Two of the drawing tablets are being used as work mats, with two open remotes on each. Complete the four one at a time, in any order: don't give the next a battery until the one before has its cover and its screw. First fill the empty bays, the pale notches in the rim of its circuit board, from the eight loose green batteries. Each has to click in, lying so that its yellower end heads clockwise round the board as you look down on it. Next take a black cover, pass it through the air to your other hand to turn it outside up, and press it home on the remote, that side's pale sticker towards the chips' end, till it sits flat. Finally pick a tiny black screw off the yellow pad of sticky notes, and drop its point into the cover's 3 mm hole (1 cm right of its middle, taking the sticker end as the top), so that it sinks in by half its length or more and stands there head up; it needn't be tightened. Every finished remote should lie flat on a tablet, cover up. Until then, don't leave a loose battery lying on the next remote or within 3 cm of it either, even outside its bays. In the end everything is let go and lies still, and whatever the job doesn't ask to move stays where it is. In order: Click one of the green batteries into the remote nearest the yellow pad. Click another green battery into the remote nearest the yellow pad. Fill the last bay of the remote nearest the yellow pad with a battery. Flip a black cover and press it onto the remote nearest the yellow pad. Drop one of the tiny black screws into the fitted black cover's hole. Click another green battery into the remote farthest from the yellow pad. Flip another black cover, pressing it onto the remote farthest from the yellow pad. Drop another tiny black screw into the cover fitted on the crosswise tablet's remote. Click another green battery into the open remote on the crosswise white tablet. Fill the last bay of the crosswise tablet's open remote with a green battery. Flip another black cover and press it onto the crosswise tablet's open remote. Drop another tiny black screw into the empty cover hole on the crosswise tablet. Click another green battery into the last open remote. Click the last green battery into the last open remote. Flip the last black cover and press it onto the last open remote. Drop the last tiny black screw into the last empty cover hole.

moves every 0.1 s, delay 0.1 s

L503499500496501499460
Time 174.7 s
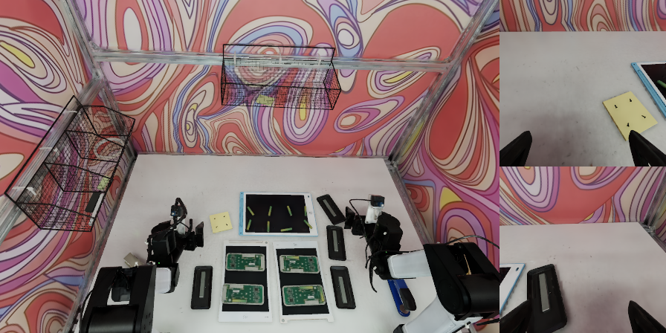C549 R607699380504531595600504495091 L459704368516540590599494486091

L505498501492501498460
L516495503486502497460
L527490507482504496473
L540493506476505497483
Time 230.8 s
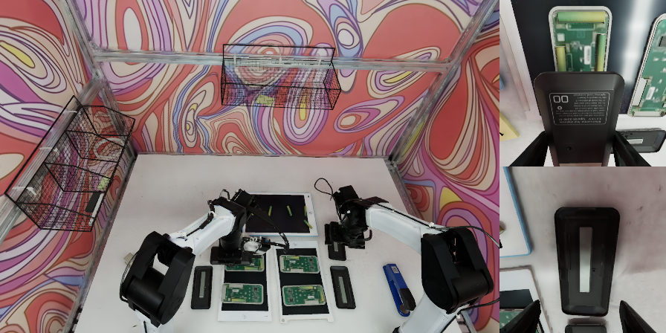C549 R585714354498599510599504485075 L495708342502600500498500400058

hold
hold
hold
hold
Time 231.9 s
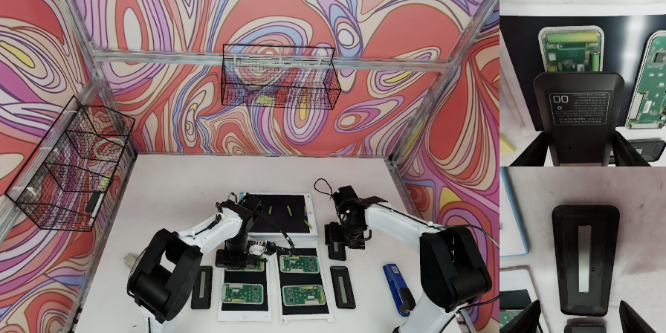C549 R585714354498600509599503485075 L500712341501600498496498400058

L520512506504496498490
L512511507503496498490
L505509506503496498490
L503508505502497499490
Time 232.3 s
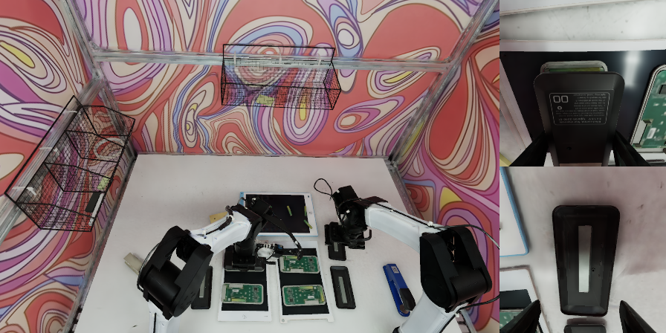C549 R585714354498600509599503485075 L506715341503600500496500400058

L501506503502497499490
L499506501
L499506499
L498505499
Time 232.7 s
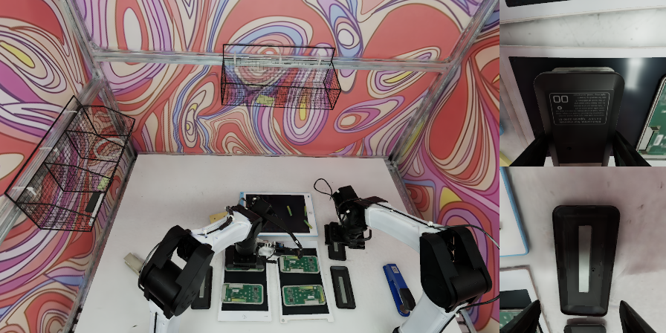C549 R585714354498600509599503486075 L507716342504600502497502400058

L498505498
L498504499
L499502500
hold
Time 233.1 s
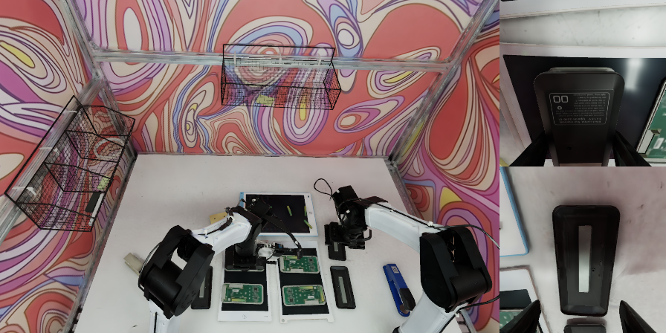C549 R585714354498600509599503486075 L506717342504600502499502400058

hold
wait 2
L498503499499500501490
L498505499498500502490
L497507498498500502490
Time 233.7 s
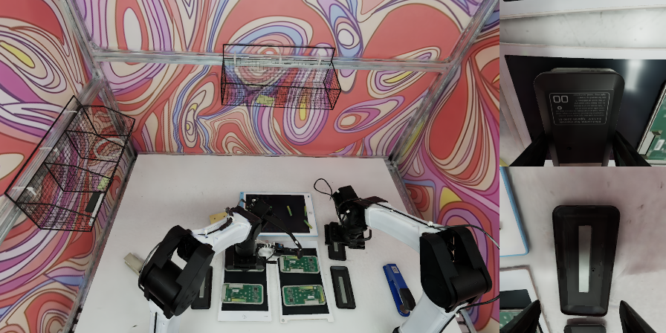C549 R585714354498600509599503486075 L506717342504600502499502400058

L498506498
L498504499498500502490
L498504499
L497508497497500502490
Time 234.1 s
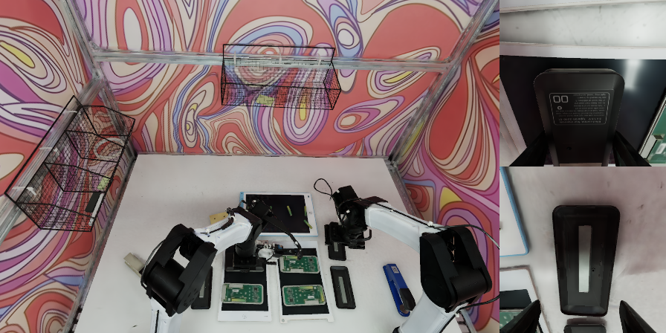C549 R585714354498600509599503486075 L506719342503600500499500400058

L495511495496500503490
L493517491494500504490
L490522487492501506490
L486530481490501508490
L482537475487501510490
L481537475487500510490
L481536476487500509490
L482532477488500509490
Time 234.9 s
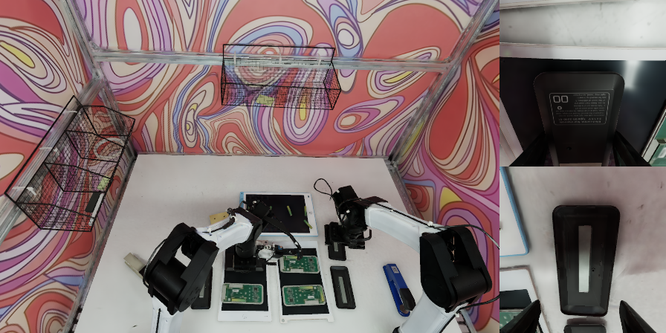C549 R585714354498600509599503486075 L506720342502600499499499400058

L483531477488500509490
L483531476488501509490
L482531476488500509490
L482531476488500509490
L482531476488500509490
L488522484492500506490
L493514491496500503490
L496507495498500502490
L499501500500500500490
L499500500500500500517
L499499499500500500517
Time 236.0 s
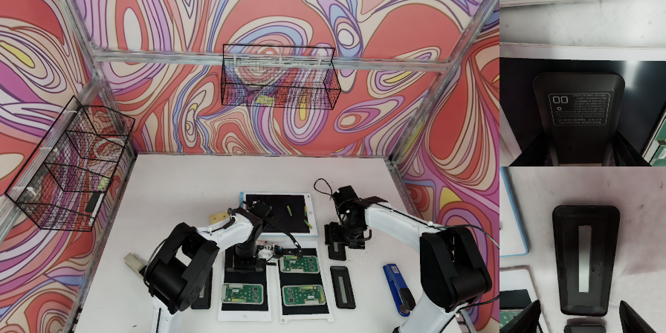C549 R585714354498600509599503486075 L506720342502600499499499400059

L499497499501500500516
L499495499
L499489500503500498500
L499484500504500497500
L500476500506500496500
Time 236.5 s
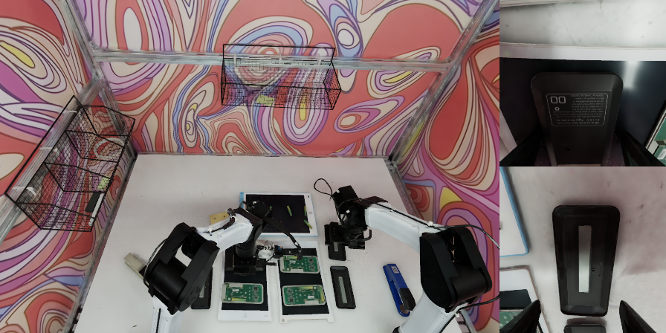C549 R585714354498600509599503486075 L506720341502600499499499400074

L501468502508500494500
L504462512510492484460
L506460519511483475460
L497459538515475463462
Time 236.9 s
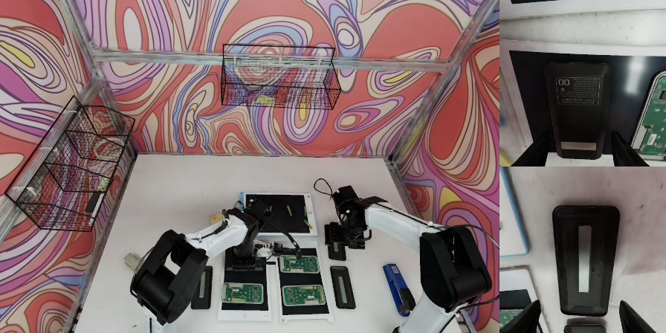C549 R585714354498600509599503486075 L506713342510599506503506400046

L487459554519470455482
L477464561521470454491
L476467564523473456500
L480472560524479460500
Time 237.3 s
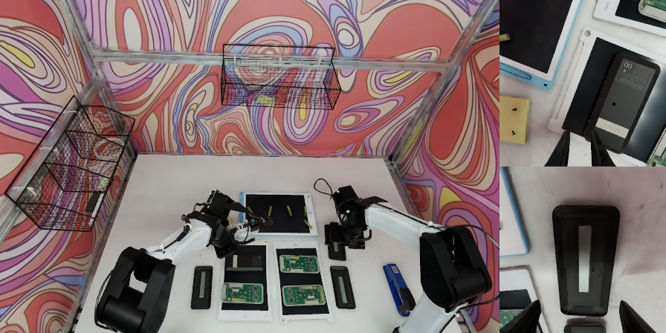C549 R585714354498600509599503486075 L495708353538589526540510409018

L482474556525483464500
L484476551526488469500
L485479548526490473500
L487489540523493477500
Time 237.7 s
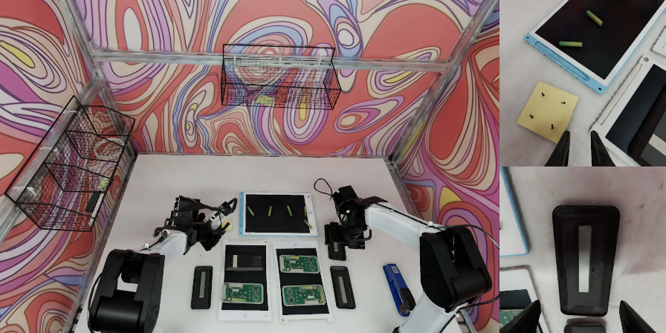C549 R585714354498600509599503486075 L486709365554568549563507422018

L487495533520494481500
L491497525518496485500
L494497520516497488500
L498494515513498492500
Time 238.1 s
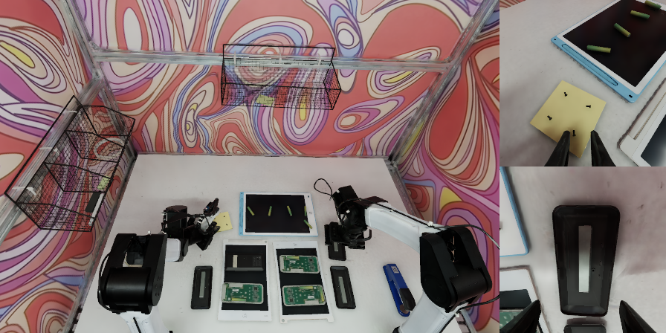C549 R585714354498600509599503486075 L481715371559554560571502429018

L499492512511499494500
L499487511510500496500
L499487509509501498500
L499488507507501499500
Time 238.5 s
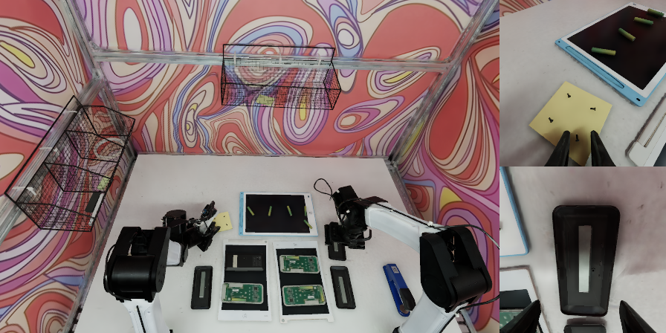C549 R585714354498600509599503486075 L481717373560548564572502431018

L499489506506501499500
L498491505505500499500
L498491505505500499500
L498492505505500499500
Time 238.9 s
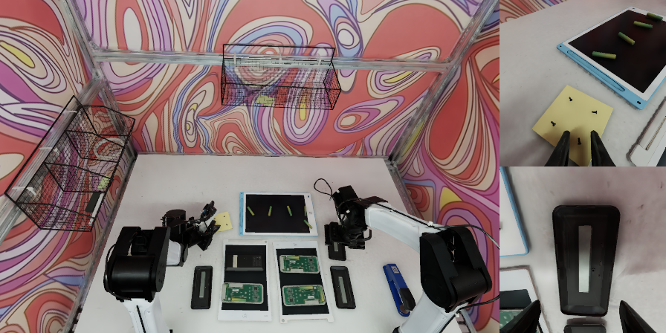C549 R585714354498600509599503486075 L481716373561546565572503431018

L499494503503500500500
L500497502
hold
hold
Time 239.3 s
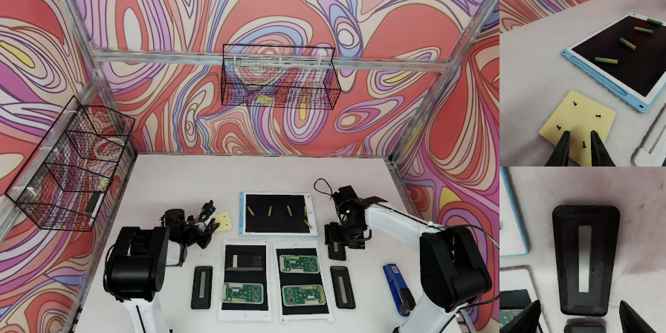C549 R585714354498600509599503486075 L481715374561544566572505431018

L500504499499497500500
L500508499498494500500
L500511498497492500500
L499513500497491500500
L500510501498493501500
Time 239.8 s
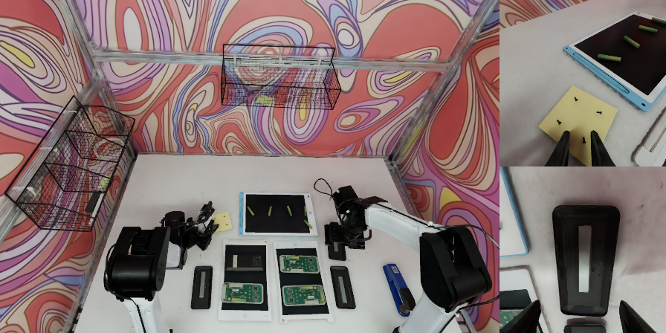C549 R585714354498600509599503486075 L480716374558544568575503434018

L500508501498494501500
L500504502499495501500
L500504501499497501500
L501504501
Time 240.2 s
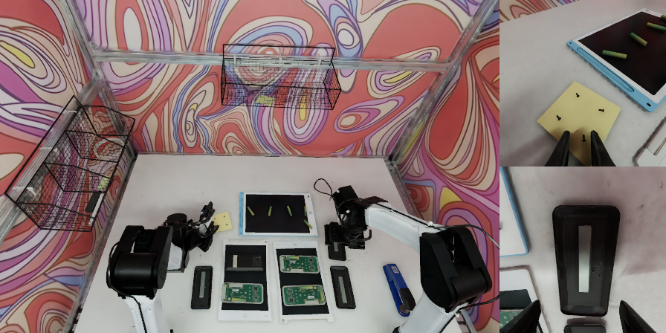C549 R585714354498600509599503486075 L480718374555545570578502438018

L501504500
L501504500
L501504500
L501503500
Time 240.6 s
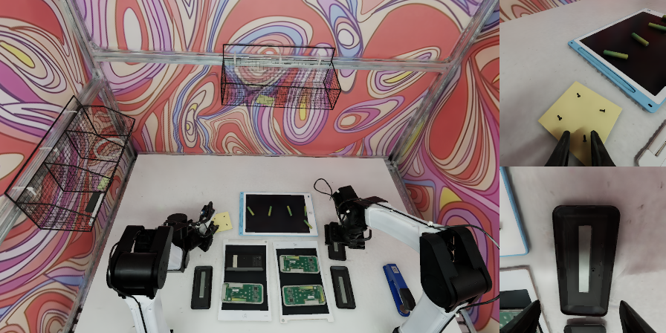C549 R585714354498600509599503486075 L480718374554545570579502438018

L501502500
hold
hold
hold
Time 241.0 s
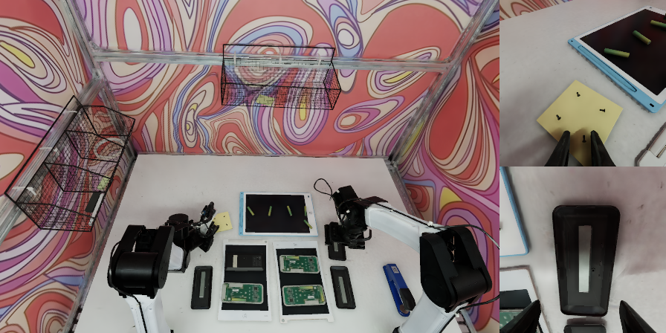C549 R585714354498600509599503486075 L480719374554546571579502439018

hold
L502501499500498500500
L503501499500496500500
L503501499500497500500
hold
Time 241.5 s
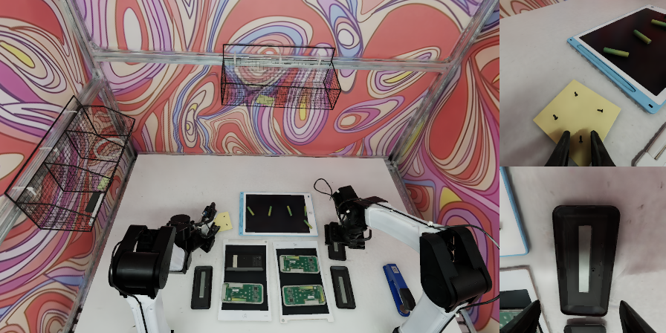C549 R585714354498600509599503486075 L481719373553547571580502440018

L497498502
L498498502
L498498501
L499498501
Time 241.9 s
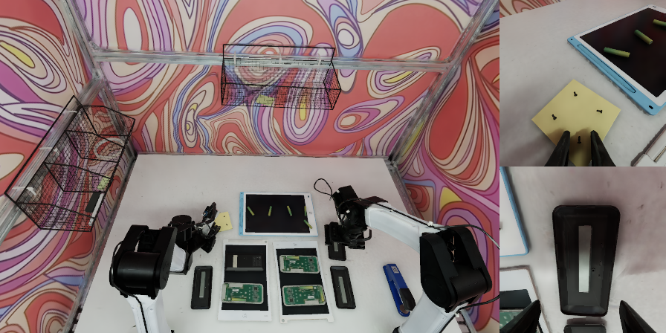C549 R585714354498600509599503486075 L481719373552547572581502441018

hold
hold
L499503499500500500491
L499506498499500500491
L500508497498500500495
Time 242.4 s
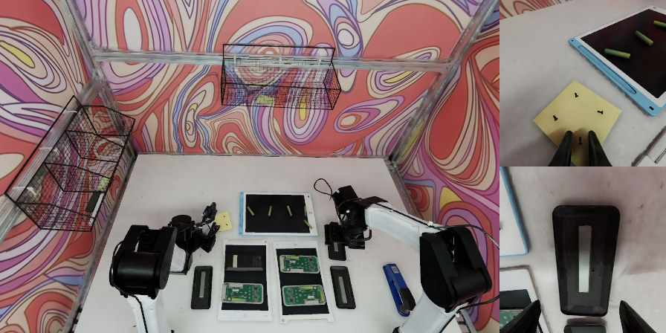C549 R585714354498600509599503486075 L481719373551546572581502441012

L500508496497500500500
L500507496497500500500
L500507496497500500500
L500507496497500500491
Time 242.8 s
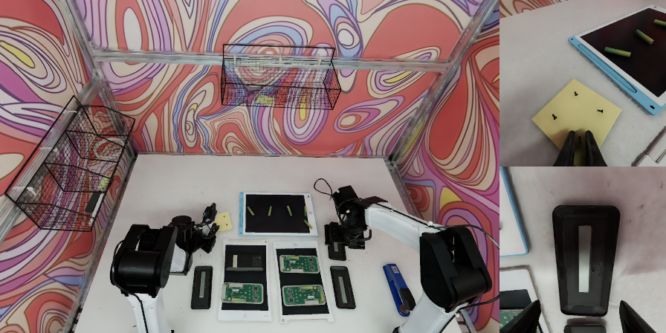C549 R585714354498600509599503486075 L481720373551546572581502441009

L500507496497500500491
L500507497497500500500
L500507496497500500500
L500507496497500500500
L500496500500500500498
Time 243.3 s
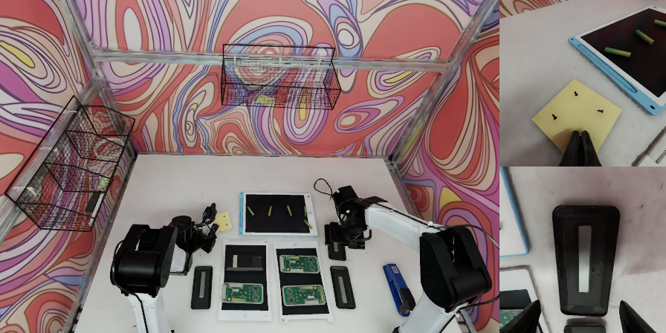C549 R585714354498600509599503486075 L481720373551546572581502441002

L500485503503500500498
L501475505506500500498
L501465507509500500498
L501462507506500500498
L501463506502500499498
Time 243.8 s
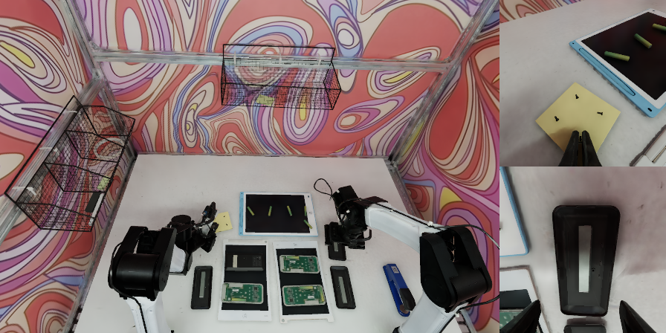C549 R585714354498600509599503486075 L481717374551545573581503441002

L504467501494500500498
L506468499488500501498
L511471494483500502498
L514477488479499503498
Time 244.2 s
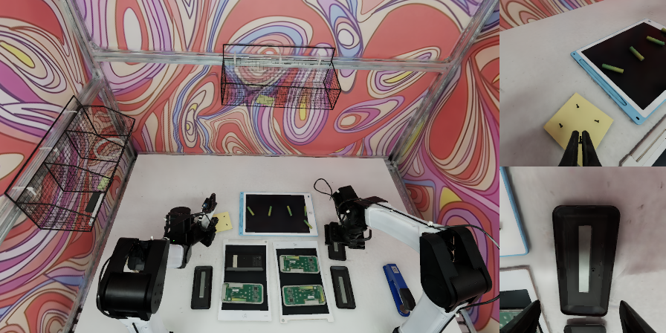C549 R585714354498600509599503486075 L482708374551549570581500442002

L516487480474499506498
L515492475471498507498
L516493471469498510498
L517493468469498513498
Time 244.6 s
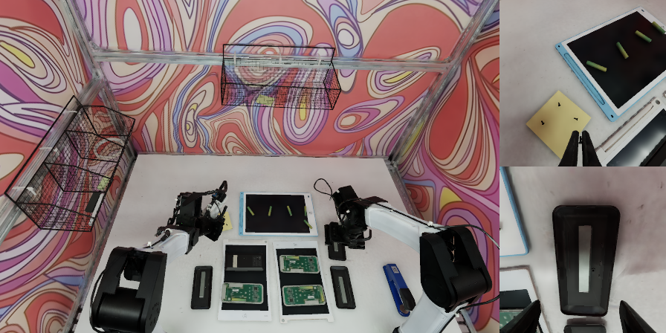C549 R585714354498600509599503486075 L488704371548567556581490442002

L519495463468498517498
L520500459466498521498
L520511453464498527498
L519516447463499533498
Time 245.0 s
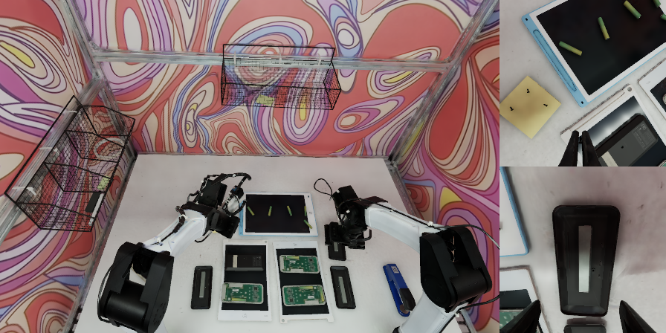C549 R585714354498600509599503486075 L498702364537587534582487444002

L516520447468502534498
L511520450473503533498
L499517462482501524498
L493512474490499516498
